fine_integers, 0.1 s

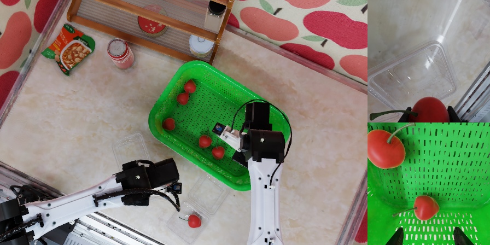R 418 -172 87, -1 -15 -99, 99 -12 1, 56. L 184 69 80, -23 -2 -97, -90 -38 22, 37. Camera 335 -3 966, 9 4 -100, 43 -90 0
41811,-17158,8683,22647,20156,-1554,5593,18430,6922,8050,24857,-16530,-2791,3736

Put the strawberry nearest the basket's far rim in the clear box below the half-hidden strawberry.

41624,-17585,8458,22567,20107,-1839,5518,18426,6927,8051,24858,-16530,-2803,3402
